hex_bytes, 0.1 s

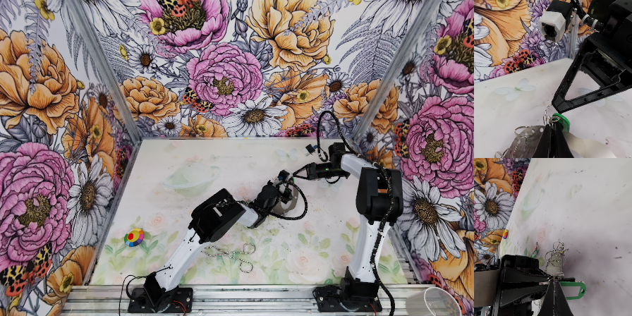R 248 788 578, -88 46 16, 47 76 45, 1. L 216 806 561, 64 8 76, 77 0 -64, 5. Camera 886, 0 76 65, 100 0 0

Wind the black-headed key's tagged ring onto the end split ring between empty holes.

8037FD7FE800800800FFF800800800800800800FC0
